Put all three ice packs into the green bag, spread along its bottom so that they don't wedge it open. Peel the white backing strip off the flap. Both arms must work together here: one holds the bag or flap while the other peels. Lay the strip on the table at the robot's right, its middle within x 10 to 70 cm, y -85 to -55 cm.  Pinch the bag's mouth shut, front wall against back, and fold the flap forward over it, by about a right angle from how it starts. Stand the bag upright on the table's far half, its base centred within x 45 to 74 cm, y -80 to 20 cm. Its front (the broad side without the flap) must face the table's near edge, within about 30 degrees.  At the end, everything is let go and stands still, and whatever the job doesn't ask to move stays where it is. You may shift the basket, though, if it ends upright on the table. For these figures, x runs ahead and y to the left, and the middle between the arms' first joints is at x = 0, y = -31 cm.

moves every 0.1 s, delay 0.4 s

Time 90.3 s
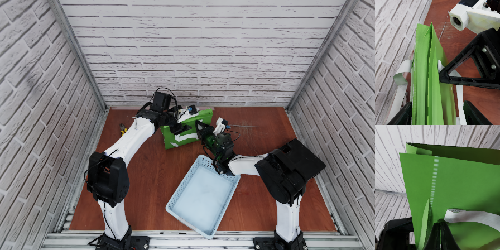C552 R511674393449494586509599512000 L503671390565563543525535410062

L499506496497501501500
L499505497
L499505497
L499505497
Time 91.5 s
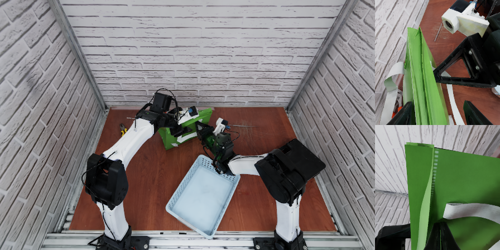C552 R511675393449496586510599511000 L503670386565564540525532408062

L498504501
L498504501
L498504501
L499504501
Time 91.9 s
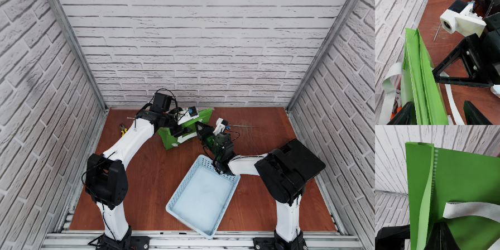C552 R511675393449496586510599511000 L503671386565565539524531408062

L499504501
L498503501
L498503501
L498503503499497500500
L498502505499495500500
L497501509498491500500
L495500514498487500500
L494498519498483500500
L493496524499480500500
L493492528500479500500
L493488530502480499500
L494478530505484499500
L495469529508488499500
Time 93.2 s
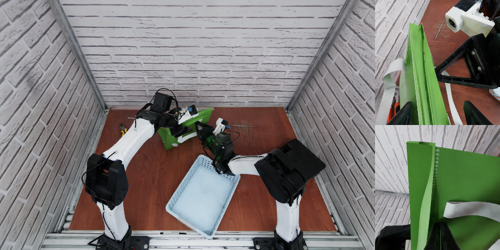C552 R511675393449496586510599511000 L502671387561567542533526409062

L497460528511492499494
L498453526514495499494
L499450526515496497489
L501449528517497495491
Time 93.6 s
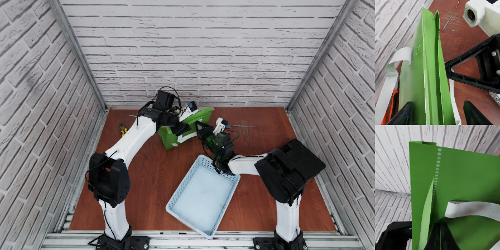C552 R511674393449495586510599511000 L500672390553573544545521413062

L502450529518498495487
L502451531518499494491
L503453530519499494495
L505454527519500494500
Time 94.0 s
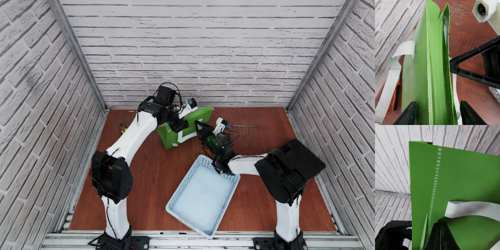C552 R511674393449495586510599511000 L498669390548576543546519413049

L506455526519500493500
L507455526520500493500
L507456527520500493500
L507456527520500493500
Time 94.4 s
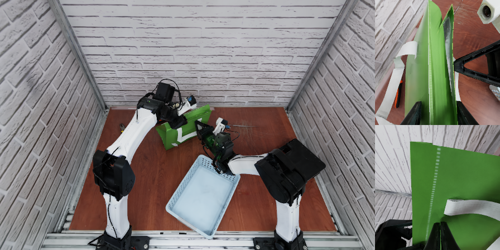C552 R511674393449495586510599511000 L497668391547577542547519414040

R501502499 L507457527520500493500
L508463524518500494500
R501502499 L507471520515500495500
L507476516513501496500
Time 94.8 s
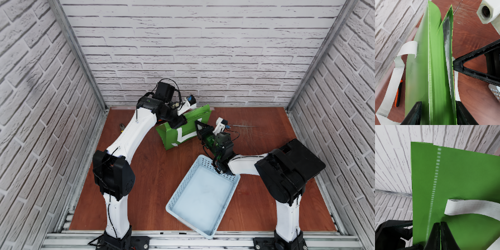C552 R511674393449495586509599511000 L497666392547577543547519414040

L506479514511501496500
L505482511510500497500
L504485508507500497500
L503489505505500498500
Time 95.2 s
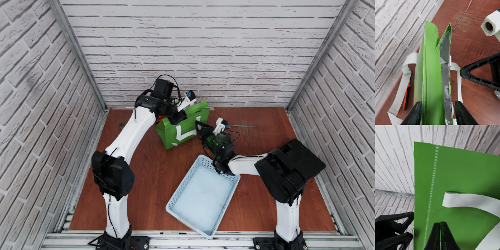C552 R511675393449495586510599511000 L497662395549572549548524416040

L501493502503500499500
L500495500
L500497499
L499498498
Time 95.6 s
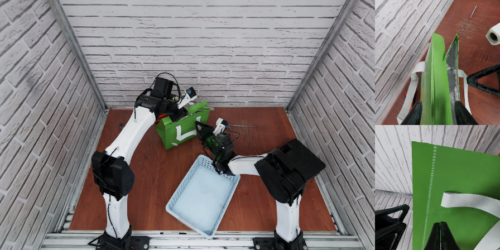C552 R511675393449496586510599511000 L499659398551567554549529418040

L499498498
L499498498
L500500498
L500501498
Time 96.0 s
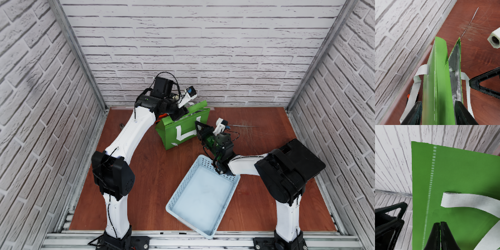C552 R511675393449496586510599511000 L499658399551566555549530418040

L499502499
L499502499
L500503499
L500503499
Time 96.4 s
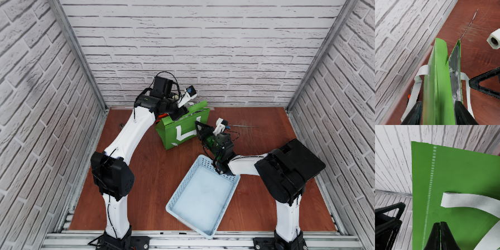C552 R511675393449496586510599511000 L499657398551566555549530418040

R505499491500500500504 L496503496499501498504
R511499482 L493503494499502495500
R515497475 L487502488500504489514
R517486474503501502500 L482499487502505483512
R516480474505501503500 L479498485504506479519
R516482473504501503500 L482495485506508476513
R515485472504500502500 L491500490506508479507
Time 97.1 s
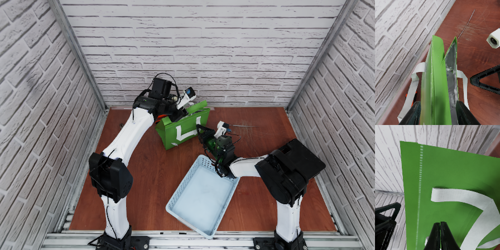C552 R514680388449500586512599507000 L497658396554565553549527417049

R514487472503500502500 L498505495506507483500
R509487482503500502500 L503511500505505487500
R503487491503500502500 L502515500503504489500
R499489497503500502500 L501508502503502492494
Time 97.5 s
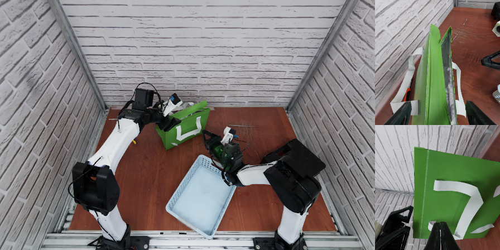C552 R520678380449499586512599508000 L487661389567554552550519415067

R499492498 L499502504502501494494
R499492498 L501501503501500496488
R499494499 L501502502500500497488
R500495499 L500505502499500498488
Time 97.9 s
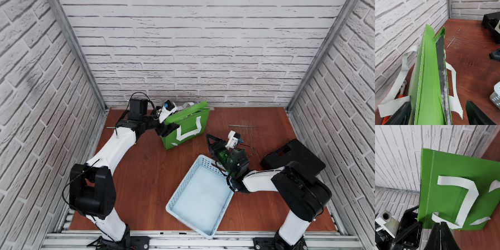C552 R523676375449497586511599510000 L487666389574545550548518414064

R500497500 L500506501498500498488
L499508501497500498488
L499508501498500498488
L499511501502500501490
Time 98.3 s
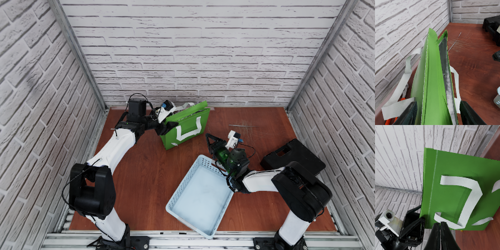C552 R522675375449495586510599511000 L487665389574543551548519414049

L499513501507500504493
L500515500510500506495
L499517501511499508495
L498516503506498506504
